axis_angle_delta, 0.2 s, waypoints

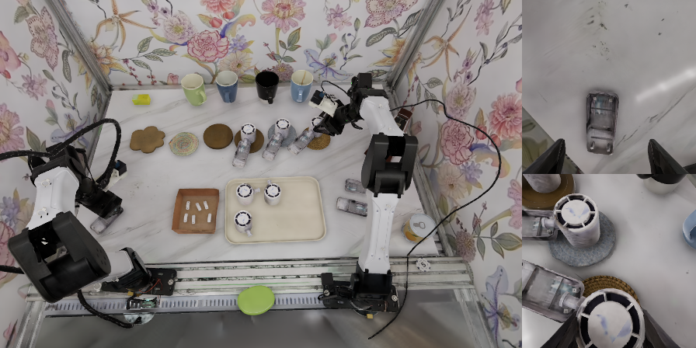R 539 -201 77, 26 59 -76, 93 -35 5, 53. L 191 427 83, 15 4 -99, -43 -90 -10, 69. Camera -137 -41 878, 50 3 -87, 7 -100 0

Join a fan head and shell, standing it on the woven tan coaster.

right position: -0.8 -0.2 -2.0; rotation: 0.27 0.95 0.16 3.1; gripper: 1.2
left position: 0.6 0.5 0.0; rotation: -0.75 -0.26 -0.61 9.8; gripper: 7.0
